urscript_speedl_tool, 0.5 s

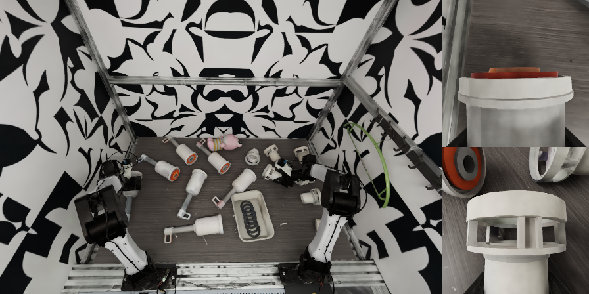R 338 871 542, -68 67 32, 44 2 90, 51. L -422 860 477, -4 87 49, 100 -1 9, 71. Camera 900, 3 76 65, 100 -4 0

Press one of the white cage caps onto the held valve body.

speedl(in_tool([0.090, -0.042, -0.072, -0.02, -0.15, 0.03]), a=5) # right
rq_move(143) # right
speedl(in_tool([0.035, 0.030, -0.080, -0.10, 0.09, 0.26]), a=5) # left
rq_move(88) # left
